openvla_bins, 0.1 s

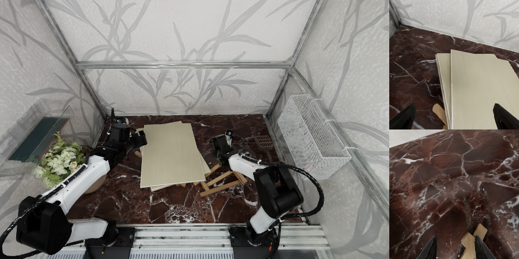R 153 109 932, 13 -8 99, 95 28 -10, 44. L -295 37 835, -4 -24 97, 97 -24 -2, 94. Camera 880, 0 -64 -77

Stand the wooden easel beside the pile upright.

126 131 125 121 133 139 119 128 128 128 128 128 128 255
